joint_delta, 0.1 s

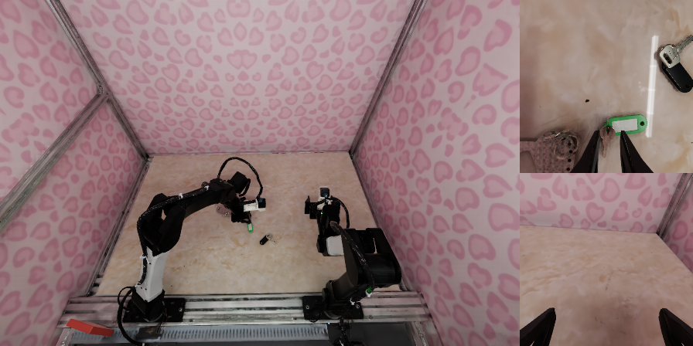R joints 0 89 18 57 7 -4, 386 -319 96, 96 -10 -27, -7 -99 10, 91. L joints -36 123 91 -47 22 47, 327 -11 33, -8 -41 -91, -99 -6 11, 20. Camera -118 -65 885, 64 0 -77, -1 -100 -1

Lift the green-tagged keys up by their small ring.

L501510501504501498499
